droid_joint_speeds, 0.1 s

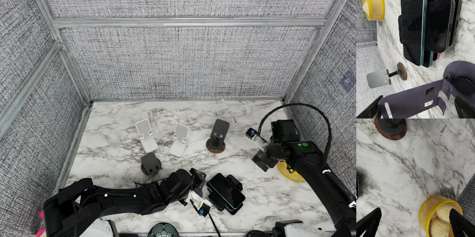R joints 6 68 54 -46 2 -42, 295 -281 169, 52 1 -86, 63 -68 37, 91. L joints -61 82 32 13 -6 84, 198 -18 95, 47 -64 -61, -38 47 -79, 91. Camera -140 57 896, 64 0 -77, -1 -100 -1

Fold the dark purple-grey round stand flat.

[0.00, 0.00, 0.00, 0.00, 0.00, 0.00, 0.00, 0.02, 0.00, -0.01, 0.01, 0.01, 0.01, 0.00]
